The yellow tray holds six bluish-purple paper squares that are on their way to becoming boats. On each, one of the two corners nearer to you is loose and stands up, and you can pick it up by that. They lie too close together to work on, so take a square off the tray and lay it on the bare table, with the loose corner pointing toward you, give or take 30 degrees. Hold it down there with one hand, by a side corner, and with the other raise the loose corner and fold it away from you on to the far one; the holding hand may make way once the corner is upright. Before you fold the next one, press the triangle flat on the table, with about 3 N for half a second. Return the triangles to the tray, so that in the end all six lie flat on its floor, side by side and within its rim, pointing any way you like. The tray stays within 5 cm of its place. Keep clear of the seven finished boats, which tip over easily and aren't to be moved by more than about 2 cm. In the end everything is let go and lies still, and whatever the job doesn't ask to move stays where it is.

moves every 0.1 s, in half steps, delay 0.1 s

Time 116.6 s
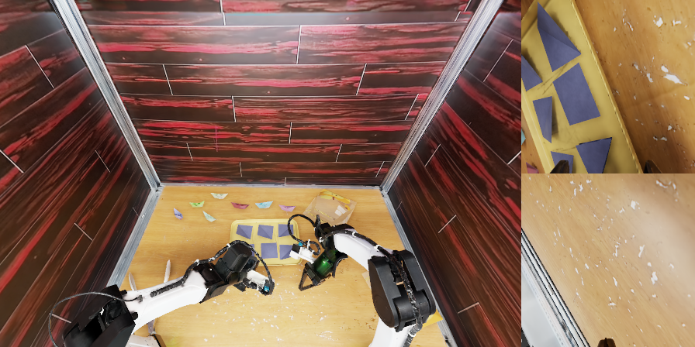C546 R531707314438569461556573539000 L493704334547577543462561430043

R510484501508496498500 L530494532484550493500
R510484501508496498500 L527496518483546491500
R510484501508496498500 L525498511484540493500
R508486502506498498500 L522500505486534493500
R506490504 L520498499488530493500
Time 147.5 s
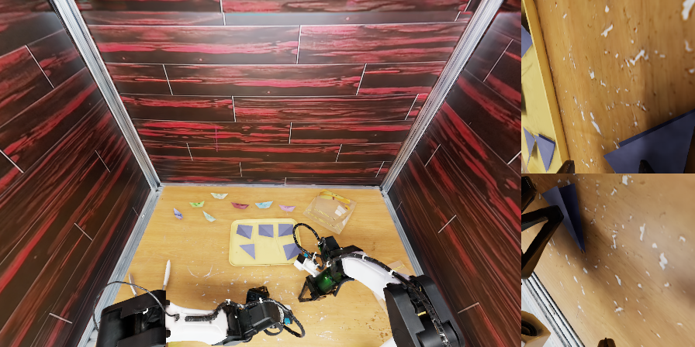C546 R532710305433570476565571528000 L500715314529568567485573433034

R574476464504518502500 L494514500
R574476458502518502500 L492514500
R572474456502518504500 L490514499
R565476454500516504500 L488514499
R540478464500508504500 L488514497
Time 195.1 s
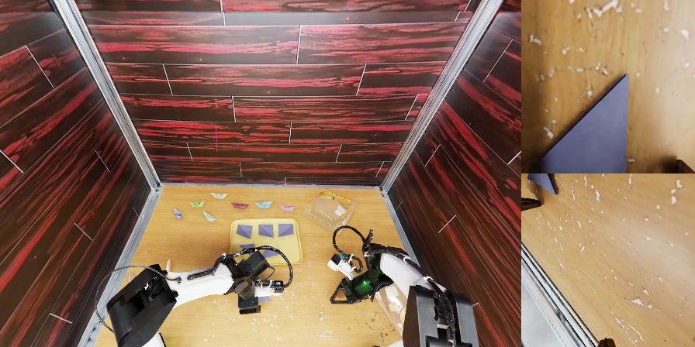C546 R555705303430569483565572524000 L493722312527596500503499400073

L534466530511502485500
L530478526509502487500
L519492519506502494500
L509506510
L506506508
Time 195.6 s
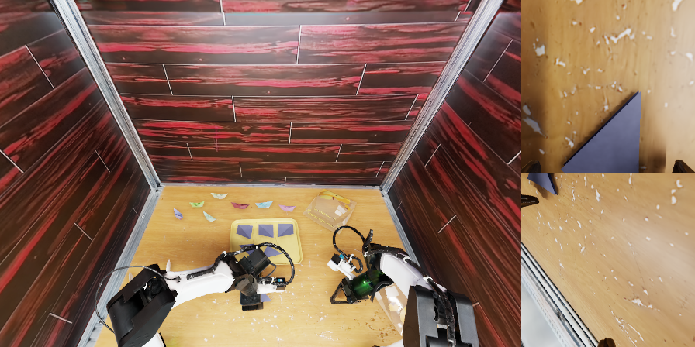C546 R555705303430569483565572524000 L496720314530595502502501400073

L504508506500500500500
L502512504
L500514504498500502500
L502510504
L502506506
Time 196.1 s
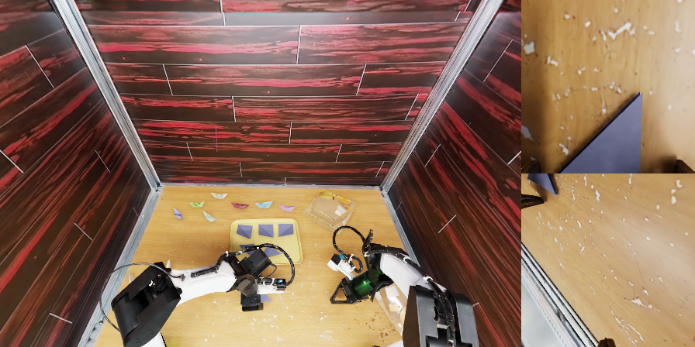C546 R555705303430569483565572524000 L496722314528596500502500400073

L502504506
L502504506
L502504506
L502504506
L502504506
L502504504
L502504504
L502504504502498500465
L502504504502498500465
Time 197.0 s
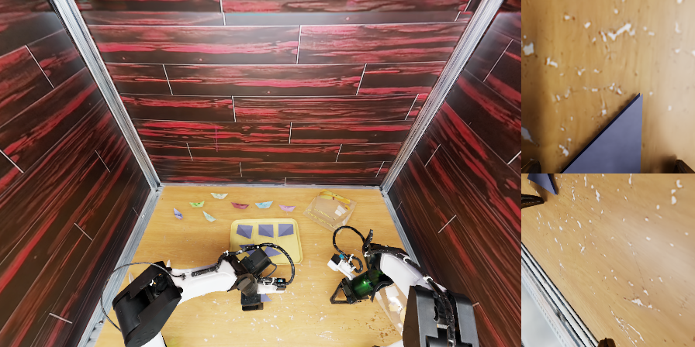C546 R555705303430569483565572524000 L496722314529596500502499400065

L500504502502498500481
L498504504502498502492
L498504504502500502492
L498504502502500502492
L498504502
L498504502
L498504502
L498504502
L498504502
L498504502
L498504502
L498504502
L502488506506498496490
L506472508508498492490
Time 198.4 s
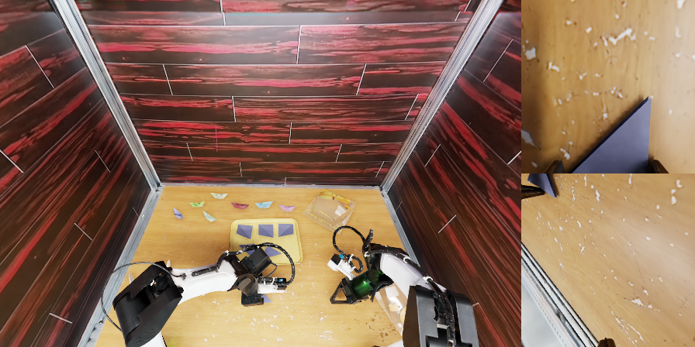C546 R555705303430569483565572524000 L496722314529596499501499400047

L506472508508498492490
L504474506508500494490
L500476502506500496490
L500476500
L500476498
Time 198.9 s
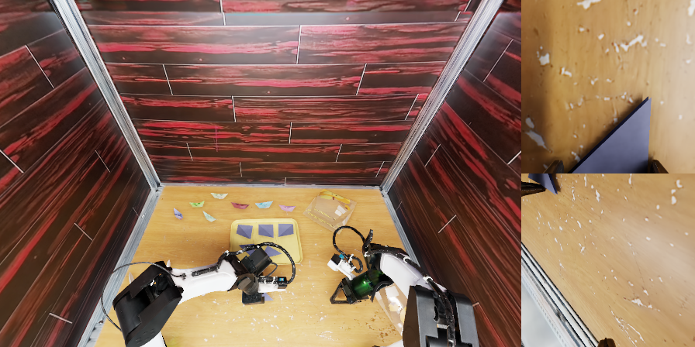C546 R555705303430569483565572524000 L497722315530595502502502400047

L500476498
L500480496
L498490494
L494500492
L492506492
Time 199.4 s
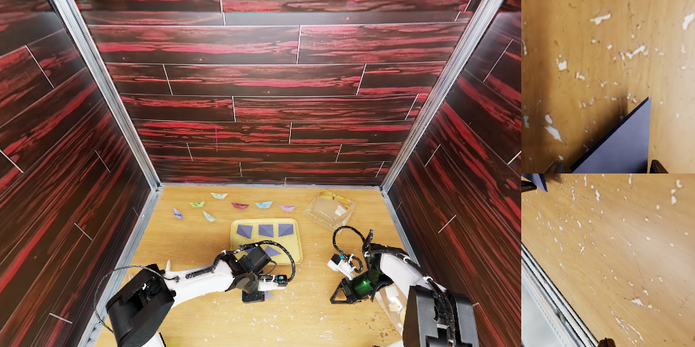C546 R555705303430569483565572524000 L498718316533594505502504400047

L494504494
hold
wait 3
L500492508500492500490
L501488516502484502490
L509470524502472500490
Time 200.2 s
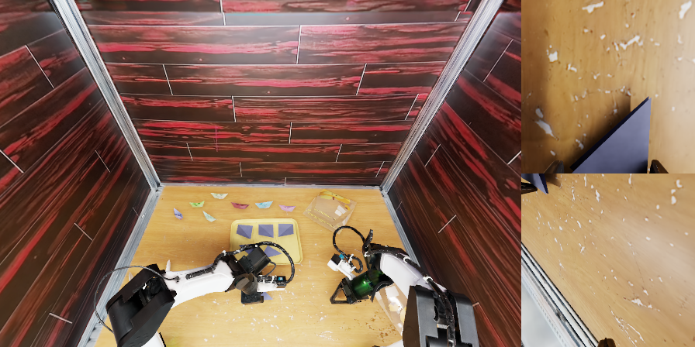C546 R555705303430569483565572524000 L496719315531595504503503400047

L520450529502462496490
L528442536502454494490
L530444540500450494490
L531462544498446496490
L531476550496444498490
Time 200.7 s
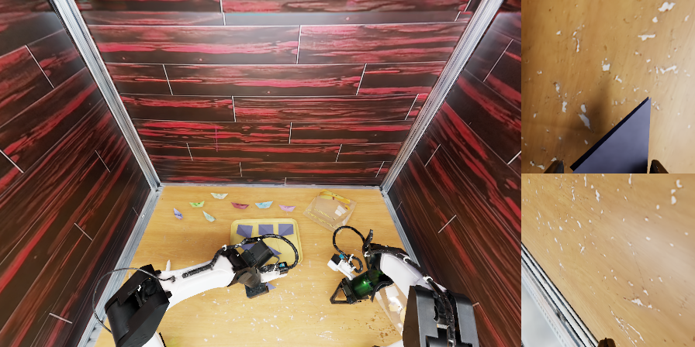C546 R555705303430569483565572524000 L499711321531594511526503403047

L533496560496442498490
L534510566496440500490
L534514570496440500490
L536512572498440498490
L538508572500440496490
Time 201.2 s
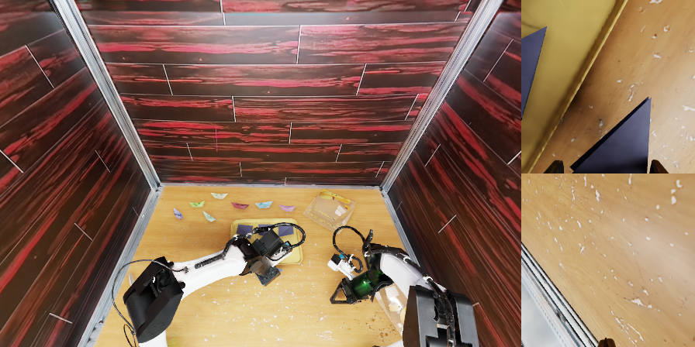C546 R555705303430569483565572524000 L506709331528594520556500417047

L538510570500442496490
L536510572498440496490
L536512572498440496490
L534514570498440498490
L530518568496442498490
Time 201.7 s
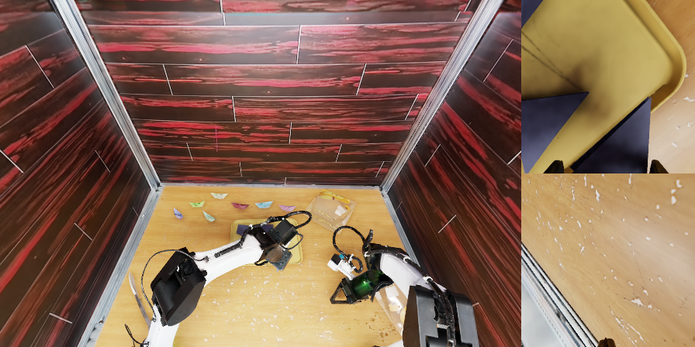C546 R555705303430569483565572524000 L516708343525593528580497440047

L530530568494452500490
L528540565492460504490
L513540547492472506490
L502548540493482510490
L496550532493488512490
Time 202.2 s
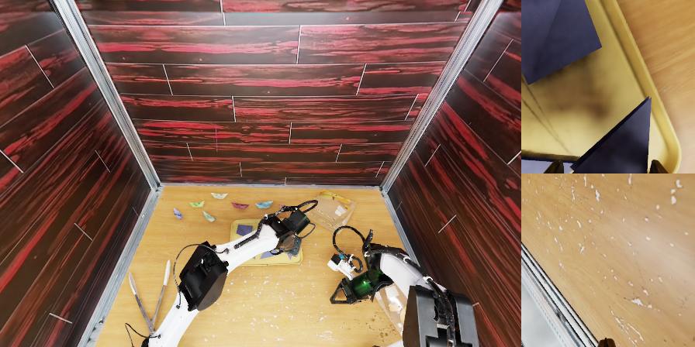C546 R555705303430569483565572524000 L524711354520593530591493459047

L498544530497490510490
L495534524498492508490
L491522517498494506490
L493514516500494504490
L495514518502496504490
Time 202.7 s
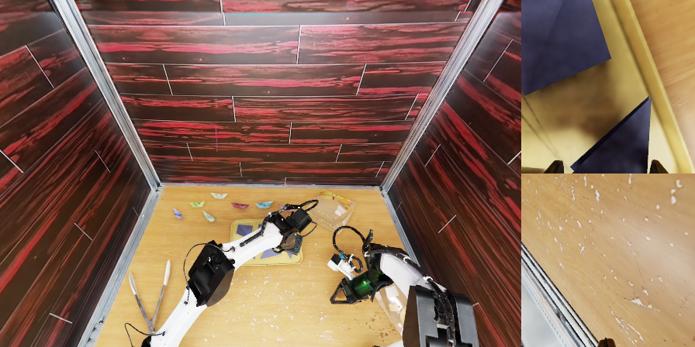C546 R555705303430569483565572524000 L525714356517594528592495462047

L493520514500496504490
L493520516500496504490
L493520516502496504490
L495520516502496504490
L495528512500496506490
L496528508498498506490
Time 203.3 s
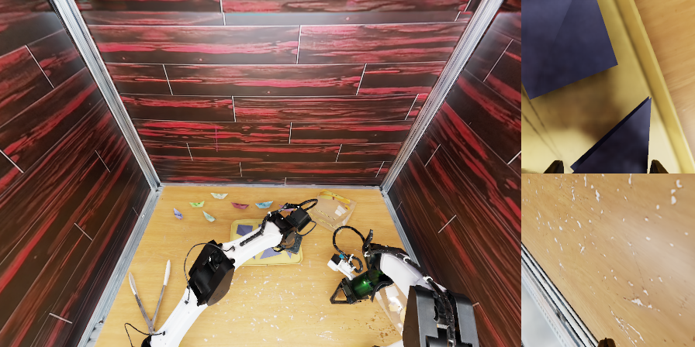C546 R555705303430569483565572524000 L524715357516595529593496463047

L496526502
L496520500
L496516500498498502490
L494522498498498504490
L494526498
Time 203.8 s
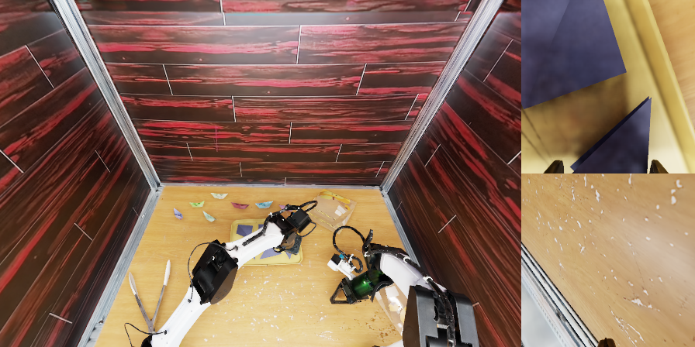C546 R555705303430569483565572524000 L524719358514595528593497463047

L494524498
L496518498
L496514498
L496516498
L494516496
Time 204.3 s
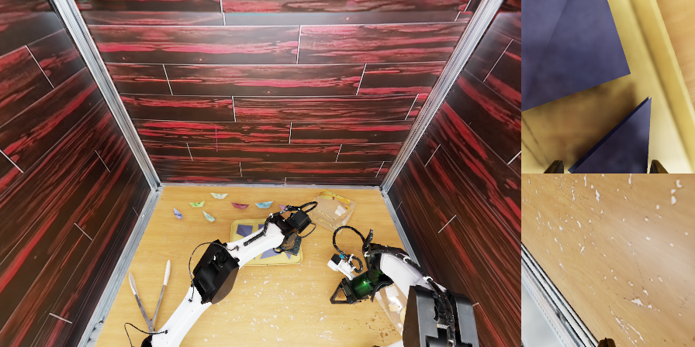C546 R555705303430569483565572524000 L524720358513595528593498464047

L496514496
L496508498
hold
hold
hold
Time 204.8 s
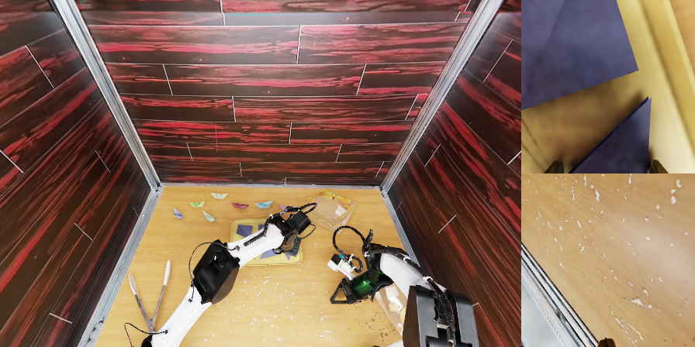C546 R555705303430569483565572524000 L523721358512595527593498464047

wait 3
L500504498498500502516
L500504498498500502516
L498504498498500502512
hold
hold
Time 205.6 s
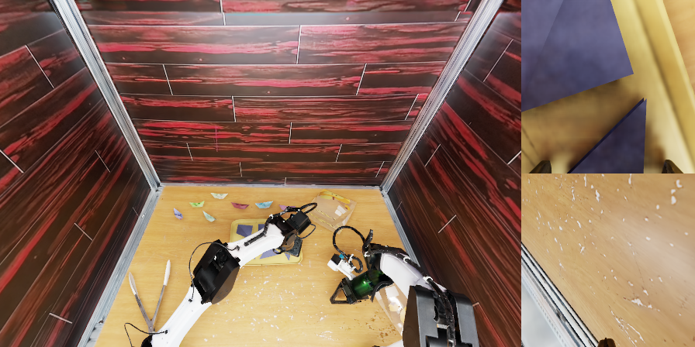C546 R555705303430569483565572524000 L524721358513595528593498464061

hold
L502464502504500496500
L508426506509500489500
L508406508511500485500
L511388509513500483500
L516392507522510493500
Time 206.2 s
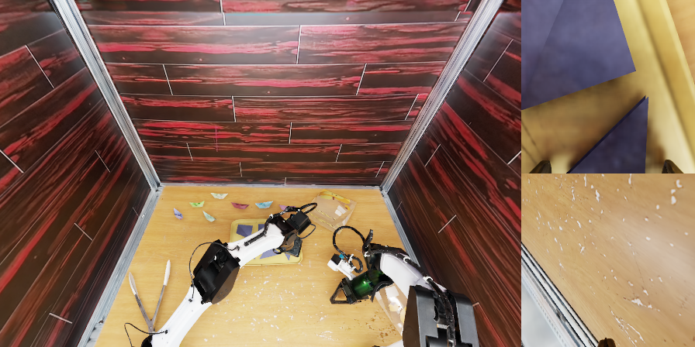C546 R555705303430569483565572524000 L523721358512595528593498464061

L524402507530520504500
L528408504535528514500
L530414500537534522500
L530424496538536526494
L522440499536534528494
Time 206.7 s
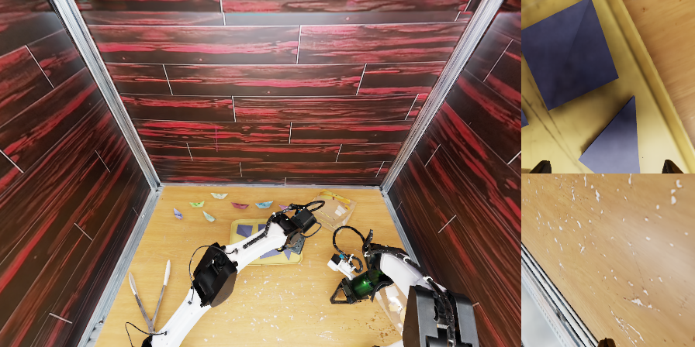C546 R555705303430569483565572524000 L525711359508592539589511456060

L518454503536532532493
L521460509536530532500
L529458510538530530495
L535454510540530526500
L532458506538530528495
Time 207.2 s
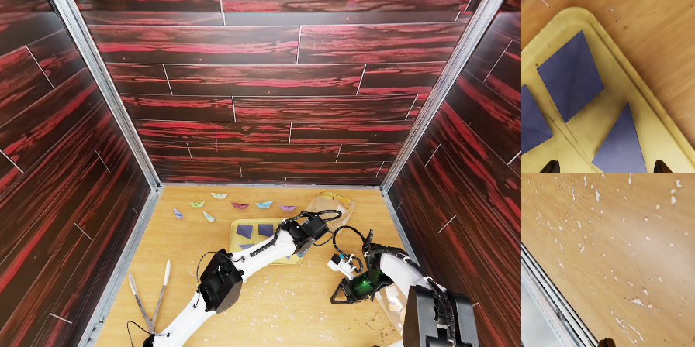C546 R555705303430569483565572524000 L528708359498584554575537445051

L528466506536530530500
L521468513536528532494
L517466519536526532500
L517468523531524524500
L521474525527520516500
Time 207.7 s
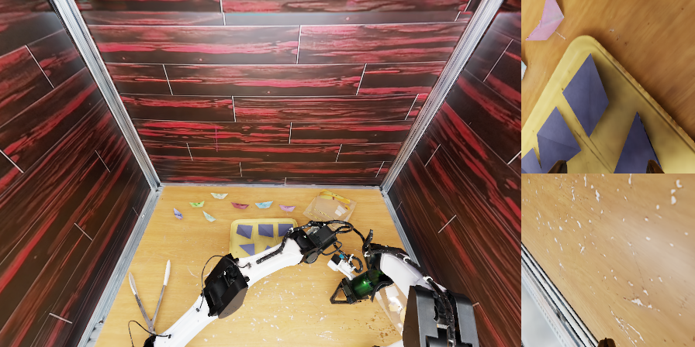C546 R555705303430569483565572524000 L530706361492572568555561442043

L525478519523516509500
L523482515516512503500
L517486513512508499500
L513490511508504500500
L511492509506504498500
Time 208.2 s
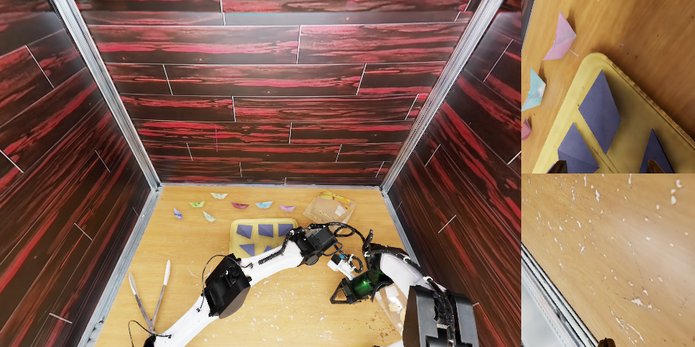C546 R555705303430569483565572524000 L531706364492566574546569444043

L512488505506504498500
L514478503506504494500
L514474503506502494500
L514474503506502494500
L514474503506502494500
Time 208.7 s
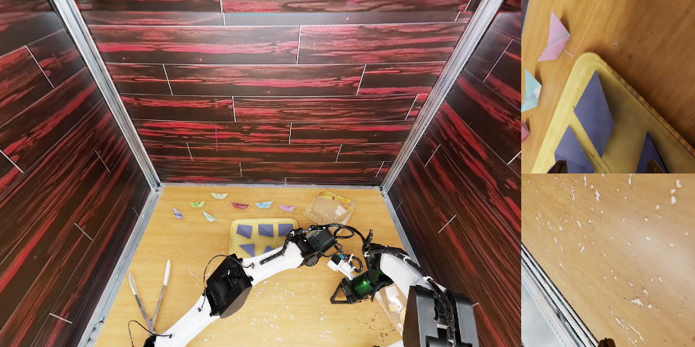C546 R555705303430569483565572524000 L531708364491566574544570443043

L514472503506502494500
L514472503506502494500
L512474503506502494500
L508478504506500494500
L504482502
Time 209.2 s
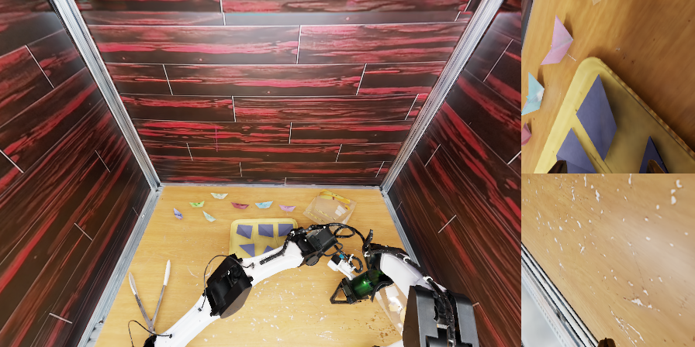C546 R555705303430569483565572524000 L532707365492566575544570444043

L502486500
L500488500
L500488500
L498490500
L498490498
L500490498
L500492498
